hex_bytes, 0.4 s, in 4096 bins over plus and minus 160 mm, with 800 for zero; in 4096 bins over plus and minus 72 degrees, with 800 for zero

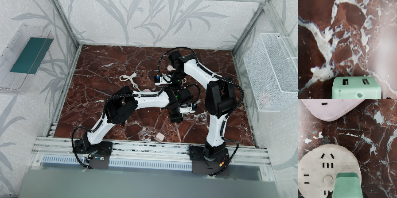R 128 833 511, -24 97 -1, -2 0 100, 26. L 173 901 371, 31 95 1, 7 -1 -100, 75. Camera 922, 1 88 47, 100 -1 0

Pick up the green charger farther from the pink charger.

800800800800800800FFF7FE7FC7FF80080080031B
